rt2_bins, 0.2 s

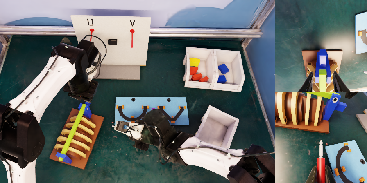R 268 0 67, 38 68 -63, 93 -28 25, 13. L 376 158 114, -3 1 -100, -28 -96 0, 35. Camera -2 -3 859, 48 -4 -88, -2 -100 3

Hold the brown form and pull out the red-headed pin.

0 127 131 123 131 142 126 255 110 134 132 128 128 130 162
